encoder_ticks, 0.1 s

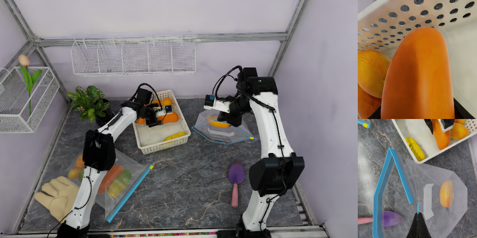R joints 1 106 120 -89 -24 -75, 374 -232 263, 25 41 -88, 96 -24 15, 1. L joints -22 150 136 -40 15 61, 575 28 42, 41 -46 -79, -91 -14 -39, 64. Camera -121 -60 875, 63 -1 -77, -3 -100 -1
2058,3251,3410,1035,1779,1198,1,1793,3759,3591,1596,2216,2746,64

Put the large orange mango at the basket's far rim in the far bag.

2058,3251,3410,1035,1779,1198,0,1803,3712,3571,1581,2227,2753,59
